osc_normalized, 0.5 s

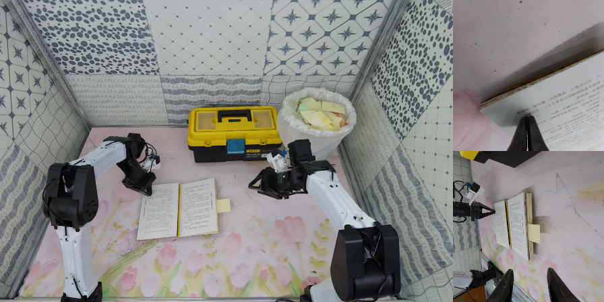R 327 -159 161, 24 68 -70, -1 -72 -70, 37. L 389 223 26, -12 -20 -97, -34 -91 23, 0. Camera -111 -64 884, 63 0 -78, 0 -100 0

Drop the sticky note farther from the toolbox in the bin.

[-0.039, 0.164, -0.291, 0.192, 0.151, 0.070, 0.32, -0.002, -0.003, 0.000, 0.000, 0.000, 0.000, 1.00]
